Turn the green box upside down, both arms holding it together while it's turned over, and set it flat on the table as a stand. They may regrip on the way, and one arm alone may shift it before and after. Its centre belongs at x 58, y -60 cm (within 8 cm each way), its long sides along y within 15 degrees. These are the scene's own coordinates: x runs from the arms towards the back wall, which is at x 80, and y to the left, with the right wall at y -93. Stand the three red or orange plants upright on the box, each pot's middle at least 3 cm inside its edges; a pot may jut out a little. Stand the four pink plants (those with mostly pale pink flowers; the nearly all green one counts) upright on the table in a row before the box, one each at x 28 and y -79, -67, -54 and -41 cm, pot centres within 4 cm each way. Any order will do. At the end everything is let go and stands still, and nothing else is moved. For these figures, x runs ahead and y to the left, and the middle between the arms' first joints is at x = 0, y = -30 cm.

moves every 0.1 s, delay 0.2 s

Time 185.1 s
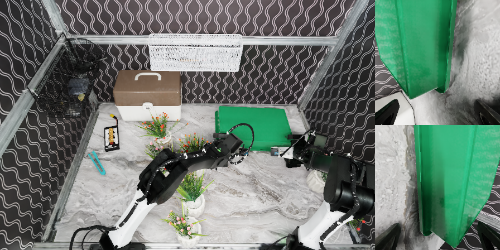C551 R617711392491569572500428569099 L539714393514569571499572431099

L501496504
L500496504
L499496505
L498496505
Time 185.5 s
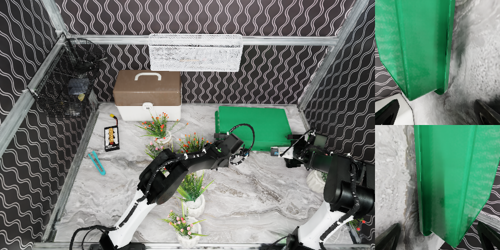C551 R617711392491569572500428569099 L540714393516569571499572430099

L497496505
L497496504
L497496504
R500498497498500501500 L496494500499499502500
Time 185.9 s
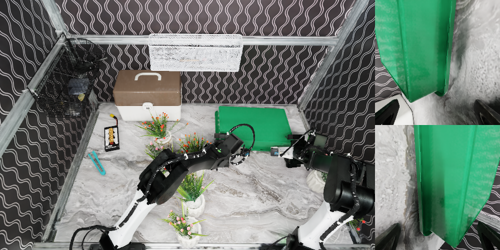C551 R617711392491569572500428569099 L541714393516568571500572431100

R498497494495500501500 L494491497498499503500
R497486489493500502500 L493476493496498503500
R496477486491501503500 L491461490494497503500
R483466481490503509500 L487438482495492497500
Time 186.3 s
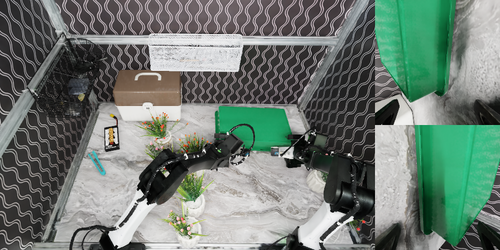C551 R617709391491570570501429571099 L540714392515570570498571430100

R471462477488505514500 L483420474497488491500
R449478471486507522500 L474417460500482485500
R430494469486508528500 L466423451501478482500
R419512465484508532500 L452444446500474482500
